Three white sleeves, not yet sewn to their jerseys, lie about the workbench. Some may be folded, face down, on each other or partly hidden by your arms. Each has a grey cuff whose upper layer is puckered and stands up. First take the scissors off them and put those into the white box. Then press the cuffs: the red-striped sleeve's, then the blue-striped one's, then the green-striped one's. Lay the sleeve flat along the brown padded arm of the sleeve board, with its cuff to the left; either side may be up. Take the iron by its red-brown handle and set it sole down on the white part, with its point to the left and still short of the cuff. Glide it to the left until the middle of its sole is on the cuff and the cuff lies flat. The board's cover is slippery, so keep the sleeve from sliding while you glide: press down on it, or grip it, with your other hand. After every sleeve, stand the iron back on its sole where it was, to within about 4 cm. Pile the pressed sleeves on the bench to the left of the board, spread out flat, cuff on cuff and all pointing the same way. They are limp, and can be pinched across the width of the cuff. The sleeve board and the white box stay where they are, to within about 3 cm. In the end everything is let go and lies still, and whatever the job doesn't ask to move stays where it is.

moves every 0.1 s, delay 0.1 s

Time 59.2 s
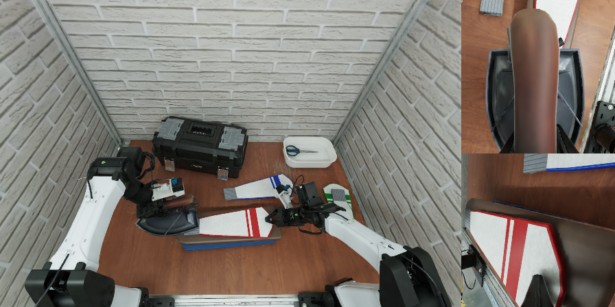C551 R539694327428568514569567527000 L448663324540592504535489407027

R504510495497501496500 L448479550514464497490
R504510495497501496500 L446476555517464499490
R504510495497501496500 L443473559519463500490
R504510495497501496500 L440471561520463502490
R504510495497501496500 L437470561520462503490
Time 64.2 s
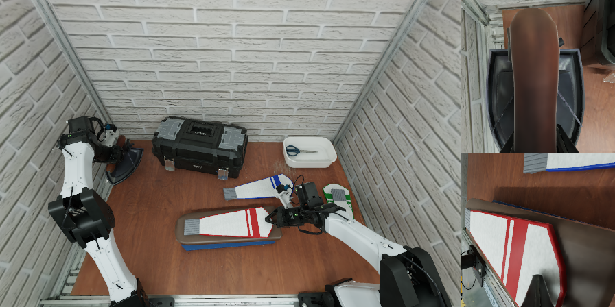C551 R539694327428568514569567527000 L390675385504588547600499493027

R504510495497501496500 L502508506
R504510495497501496500 L503517513
R504510495497501496500 L505528520499499500490
R504510495497501496500 L507540526
R504510495497501496500 L510548529497499499490
R504510495497501496500 L511548529497499499490
R504510495497501496500 L509537523
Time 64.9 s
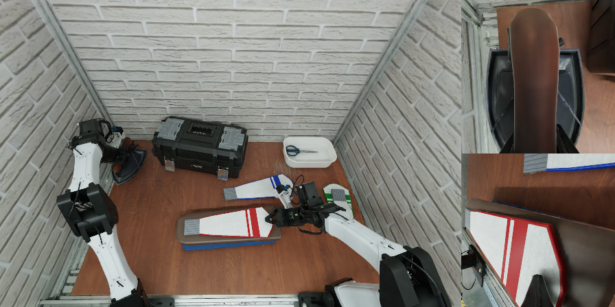C551 R539694327428568514569567527000 L392688392504589545600499492027

R504510495497501496500 L504524518
R504510495497501496500 L500513512502497501490
R504510495497501496500 L497509509503497501490
R504504495497501496500 L496513506502497501490
R504497495497501496500 L497521502501497501490
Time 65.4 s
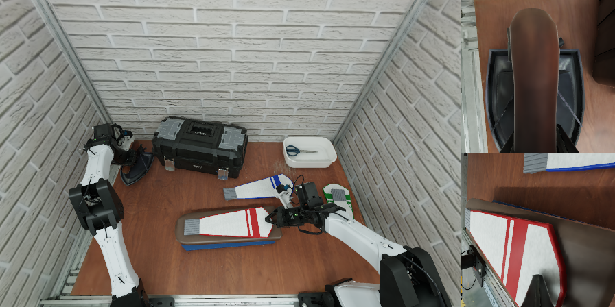C551 R539694327428568514569567527000 L394695398504589546600500491027

R504490495497501496500 L499527498498497500490
R504484496497501497500 L500530494496497499490
R503471497498499497514 L500526492496497499490
R501459499499498498506 L500522495498497499490
R492457507502489496506 L499518497498498499538
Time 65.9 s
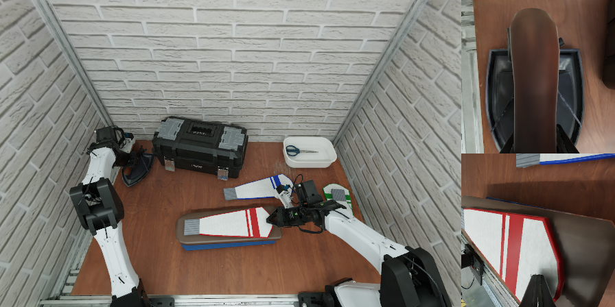C551 R540693326433573511573564523006 L394700398504588547600500491027

R486464510504481493500 L499514496498498499538
R482480511504474490511 L500506486495498499531
R484492508503472487509 L506528456481497495500
R485495508505470487513 L510554436468496491500
R485492509507470488508 L511570428462496489500
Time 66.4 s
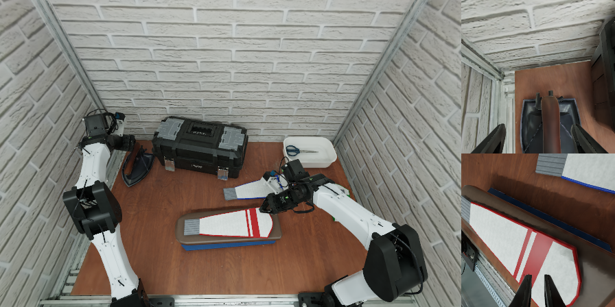C551 R533686333443582496572552546019 L391670409497566575599513492063

R486491510509470489512 L510578421458497489500
R486490510510470489508 L510581416455499488500
R487491511510469490512 L516586406452507490500
R487491511510469490508 L524590397450515492500
R488492512511470491512 L533596389448523494500
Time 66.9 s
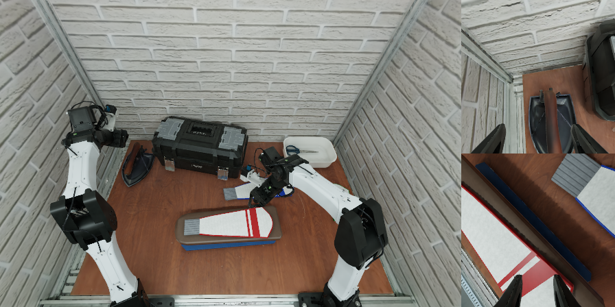C551 R526686340458590489558536573036 L391658400498566575598517488063

R488492511512470492508 L539595386448527495500
R488491511512470493512 L546596388448530496500
R487491513513469494508 L551596389448531496500
R486492514513469495512 L557598392448531497500
R485493514513469496508 L562598393448532497500
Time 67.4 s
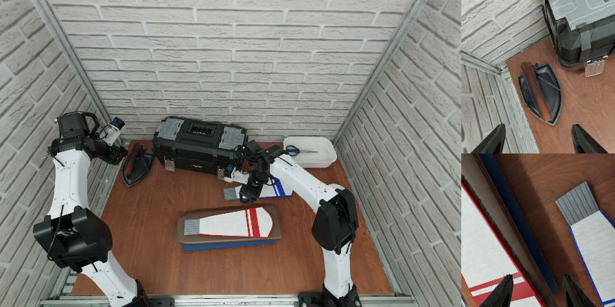C551 R518687349473596492526515595057 L401655377509576564583530453063

R483497517514470497512 L568596394448532498500
R481500519514470499508 L569592393449532499500
R478515524512474500508 L566589391449531502500
R474527529510478501500 L561585390450531504500
R476530527507486502500 L556583389450530507500
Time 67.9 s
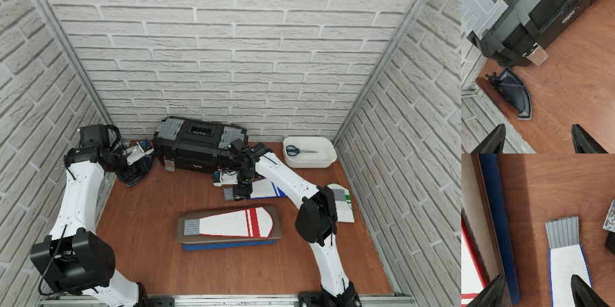C551 R511692356479598498495501600071 L424659363520582553556535425063

R479527523505492503500 L552582387450529509500
R486508514503496504500 L554581386451528512500
R489493510504498505500 L556580385451526514500
R492484507503498505500 L557578392452519514513
R494484504502499505500 L552578400453511514513
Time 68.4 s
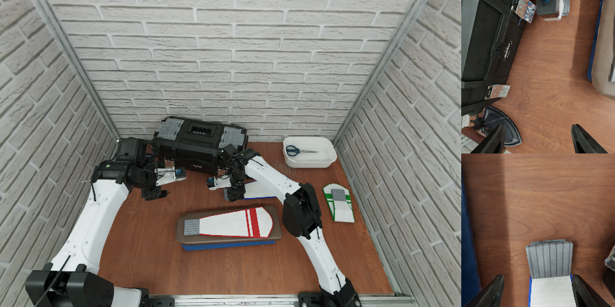C551 R506704362481598499487498599072 L457661344530586540512538408069

R494484503502499505500 L535578412453501515513
R496487501501499504500 L518578422455494517507
R496488501501499504500 L493576434457491519500
R496488501500499504500 L476576441458490521500
R497490500500500503500 L466577444459491523500
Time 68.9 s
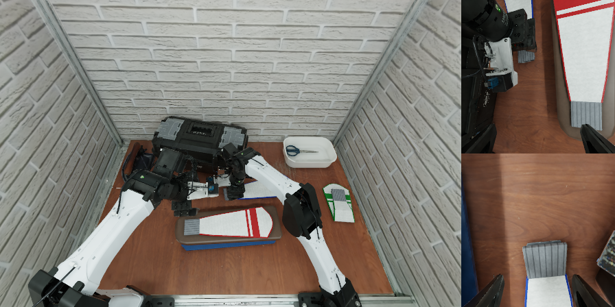C551 R505703363479598501486496599072 L478661335539586533506533406082

R499492500 L465577443459493524500
R502497498 L465578443459494524500
R502497498 L464577444460495524500
R502497499 L466573444461496522500
R502497500 L469561445464498520500
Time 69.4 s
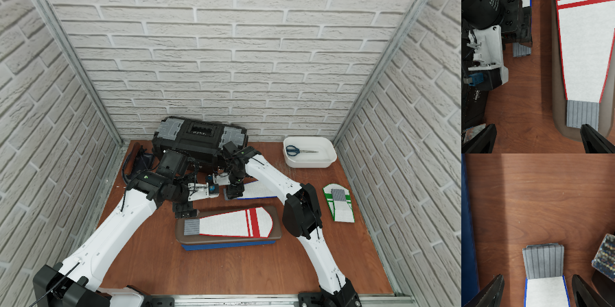C551 R504701363477597500485496599072 L476667335533590529509527404082

R502497500 L474545449469499516500
R501497501 L479529454475500512500
R501497501 L483517460480500508500
R500498500 L486509466484500506500
R500498500 L489506471487501505500
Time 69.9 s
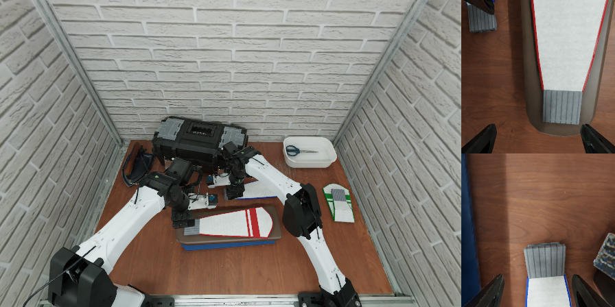C551 R504701363477597500485497599072 L471679328522597512509511401082

L492504476489501504500
L493503480491501503500
R501503500 L494502484493500502500
R500503500 L496501488495500501500
R500503500 L498500492497501501500
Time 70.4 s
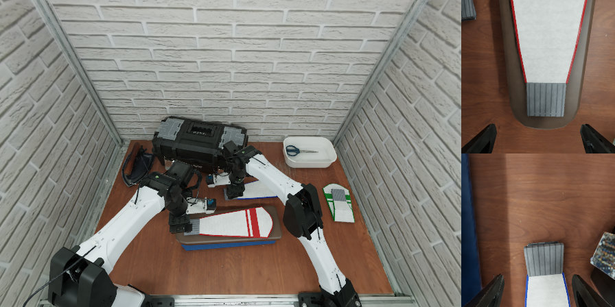C551 R504700363477597500485496599072 L469680323518598504509502400082

R500502500 L500499496
R500502501
R500502501 L502498501
L502498502
L502498502
L502498502
L502498502
L502498502
L501498502
L501499502
L501499502
R500511506 L501508501
R499520511500501500500 L500518501
R499527511 L500525500
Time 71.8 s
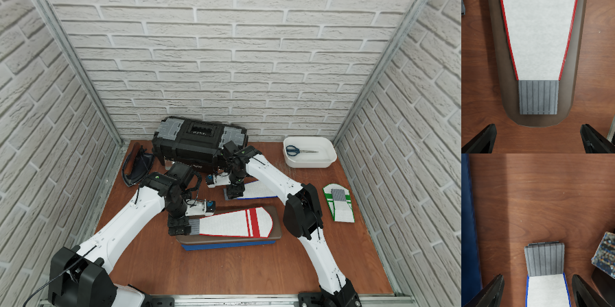C551 R504700363477597500485496599072 L469681321518598502509500400082

R499533510 L499526499
R500534506 L500523502
R501534502 L501522503
R501535500 L501523503
R501536500 L500524502
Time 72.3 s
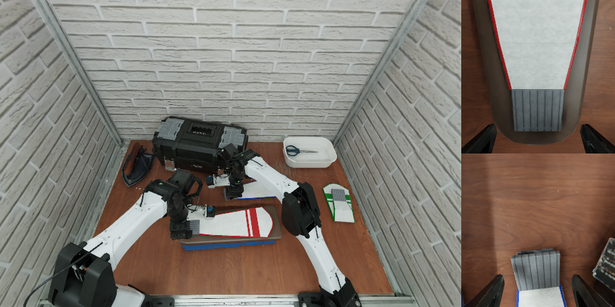C551 R504707366476597502486495599072 L469689321518598502508500400082

R501530500 L500519501
R501523500 L500513501
R501517500 L500509501
R502515499 L499508500
R503515498 L498508498
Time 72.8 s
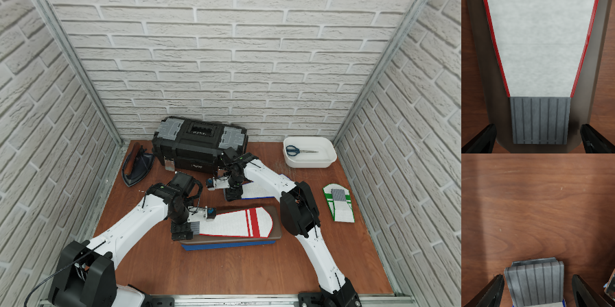C551 R503712366476597502486494599072 L469692322519598504508502400082

R503515498498500498500 L498508497
R503514497497500498500 L498508497
R503511497 L499505498
R502505498 L499502500
R501503499
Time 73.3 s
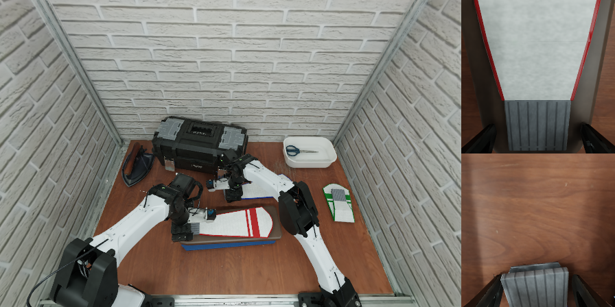C551 R503715366476597501487496599072 L469695321518598502508500400082

R501503499
R501503499
R501503499
R501503499
R501503499
R501503499
R501503499
R501503499
R501503499
R501504500500500499496 L500501500499500500495
R501505500 L500502500499500500495
R500505500500500499493 L500502500500500500493
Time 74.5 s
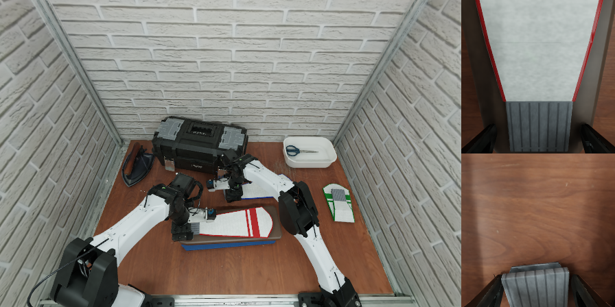C551 R503715366476597500487496599070 L469695321518598502508500400079

R501504500500500499493 L501501500500500499493
R501504501501500499493 L500501500500500499493
R500504502501500499493 L500501500500500500493
R500504503502501499493 L501501499500500500493
R500503504502501499493 L501501499500500500493
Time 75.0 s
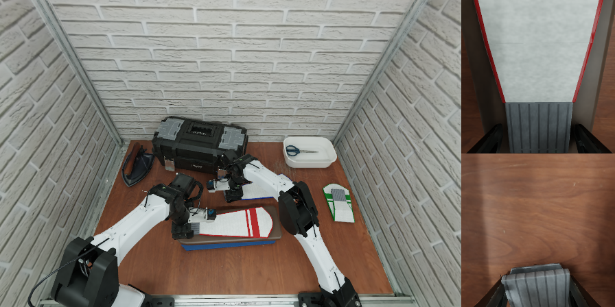C551 R504715364476597498486499599059 L469695321518598502508500400067

R500503504502500499493 L500501500500500500493
R501503505502501499495 L499501500500500500493
R500503504502500499506 L499501499500500500493
R500503504 L499501499500500500493
R500503504 L499501499500500500493
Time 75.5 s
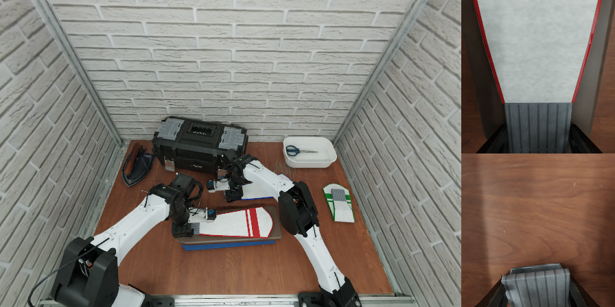C551 R504715364476597498486499599058 L469695321519598502508500400056

R501503504 L499501499500500500495
R501503504 L500501499500500500495
R501496503 L499494499500500500506
R502489502 L499487499
R503483502 L500480499
R503476501 L500473500
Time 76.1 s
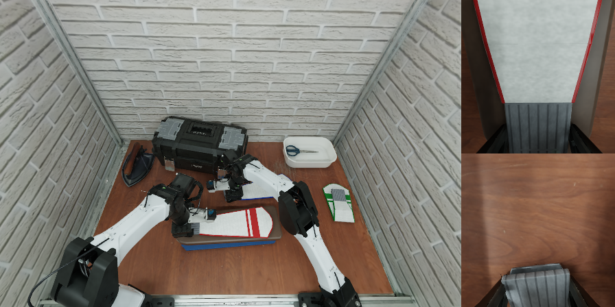C551 R504715364476597498486499599058 L469695321519598501508500400056

R502476502 L500474501
R501477501 L500479501
R499477501502500502500 L500485500
R498478500502500503500 L500486501
R497478500502500503500 L501486502
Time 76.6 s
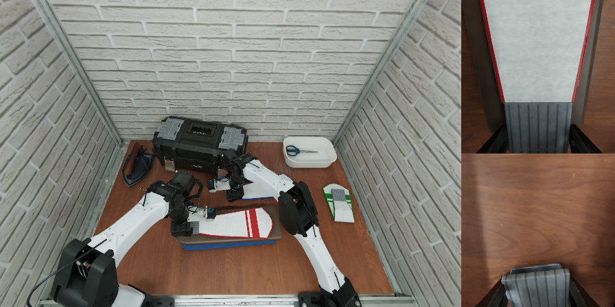C551 R505715365480598499487498599058 L469692321518598500508499400056

R497478500502500503500 L501486502
R497478500502500503500 L501487502
R497479501502500503500 L501492502
R497479502503500503500 L500497501
R496481502503500503500 L501500501
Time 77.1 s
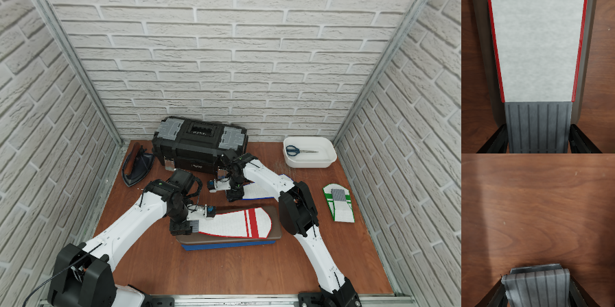C551 R506714364480598498487499599058 L469688321519598502508500400056

R496485502502500503500
R497493502
R498500501
R499504499
R499504499
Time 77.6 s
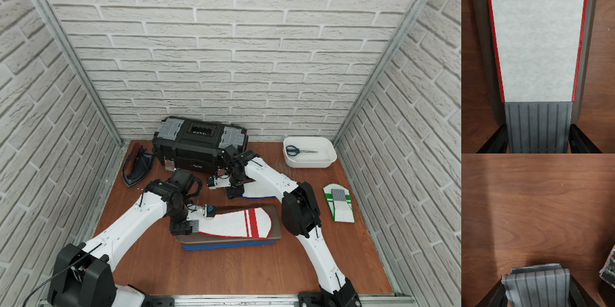C551 R505708365477597501487496599058 L469688321519598502508500400056

R500504500
R500504500
R500504500
R500504500
R500504500
R500504500
R500504499
R504491497 L499487501
R508480494 L498474501500498499500
R522461495499501506500 L488454505500490496500
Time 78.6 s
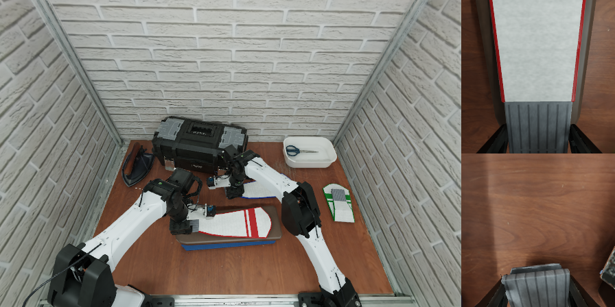C551 R505708365477597500487497599058 L469686322519598503508501400056

R536442497498503512500 L477443505499482492500
R550428501498504518500 L467435504499474489500
R554424505498504521500 L466431501499472488500
R553431500497502522500 L469435501500471487500
R550440492494500522500 L470439507501469488500
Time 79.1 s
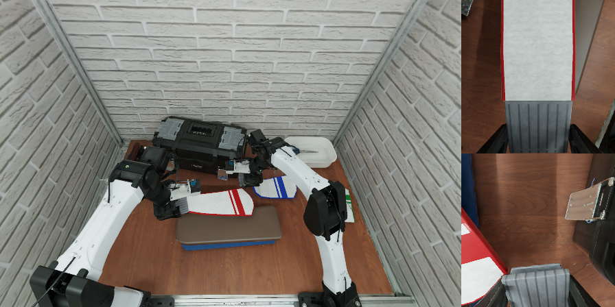C551 R524684370458591504498495600058 L458659329529594517537505407056

R546442488495501522500 L476454511500469488500
R543438486496503522500 L481465516499470488500
R540430486499507522500 L485481526499469488500
R540423487502510523500 L486490535500468489500
R540420488504512522500 L488495544502467490500
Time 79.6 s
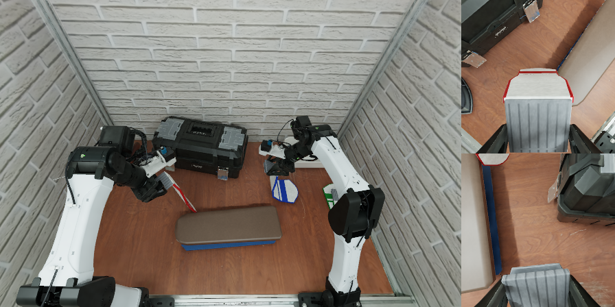C551 R543666370439579506510500600058 L449644336531589532568503426056

R540421489505513522500 L488495553506466492500
R535428478504511520500 L486497559508464494500
R530437466503510519500 L483498562510463496500
R517454447501505514500 L482497564511462497500
R506470434500501510500 L481495566513462498500
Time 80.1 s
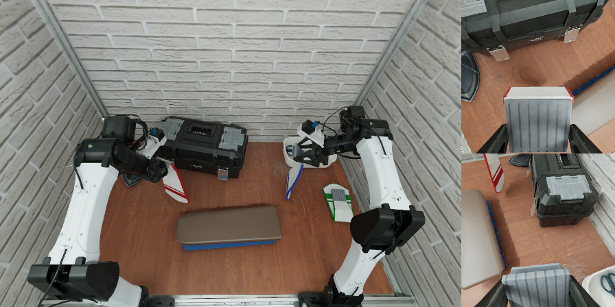C551 R562640366426563525529496595058 L445644352523586545591497459056

R499484429499497506500 L475496563513464499500
R496491429499496504500 L467497559513465500500
R485499435499492502500 L454500543511473501500
R476507439499490500500 L446502530510481501500
R454517456499484497500 L442503515508488502500
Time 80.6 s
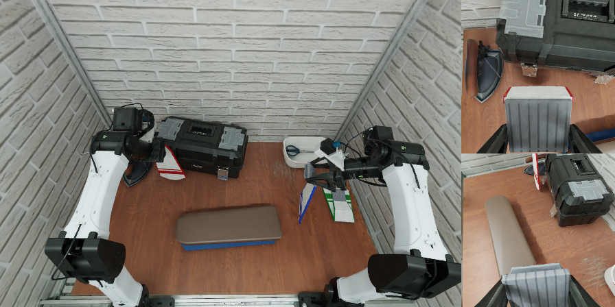C551 R563635340423559524529499596058 L436646370505582557600498495056

R438525471499481494500 L447509506505493502500
R431532487499481491500 L471511494502498502500
R433537498500485489500 L489509486501502502500
R436539504501491487500 L500507479499503503500
R436544509501495484500 L501507476499502503500
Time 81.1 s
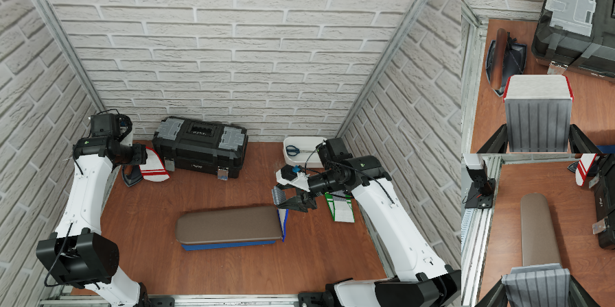C551 R536644324424565499499501600058 L421652368499583556600497506056

R437549512502501481500 L503514474497502503500
R436550513503504480500 L502522471495501503500
R437549513504506479500 L502530465493501503500
R437548513505507479500 L500536461492501503500
R436543514506507481500 L499541451491501503500
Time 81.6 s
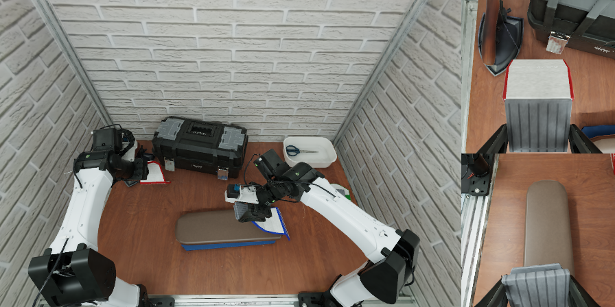C551 R507666321445583490490506599058 L423663353501589546600497505056

R436539513507507483500 L498542445491501503500
R442534512507506487500 L497543441490501503500
R448531510506506489500 L495544439490501503500
R454528508505505492500 L495550437487501503500
R455526505504504494500 L495552436487501503500
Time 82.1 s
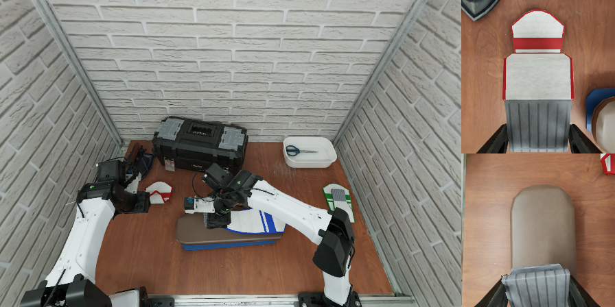C551 R485679322459591494492503600058 L425679331502595532600496504056

R463525503503504495500 L496548441489501504500
R470525501502503495500 L495545446491501504500
R480524501502503496500 L495541454495501504500
R485523502502502497500 L494541459497501504500
R488523502502502498500 L494538465499502504500
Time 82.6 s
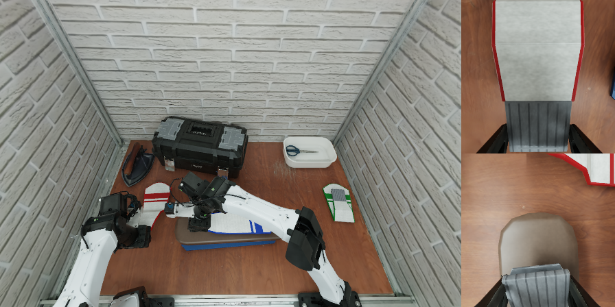C551 R472687322463593496495502600058 L426697307503598518600496505056

R487524503 L495535470501502504500
R489520503 L495530479501502504500
R492516502 L496526486501502503500
R495512501 L496524491501502503500
R496512500 L496524492500502503500
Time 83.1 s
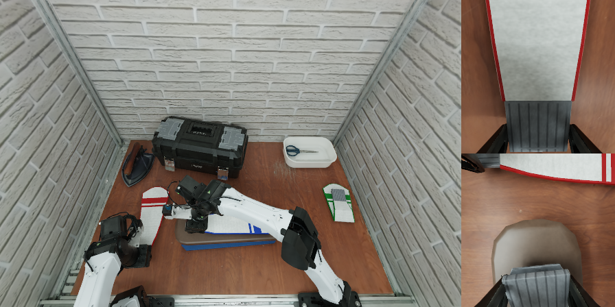C551 R469691323463593497496501600058 L426709297502598517600497505056

R497511500 L497518494500502503500
R499509500 L497512496
R500504500 L496507497
L497507497
L497507496
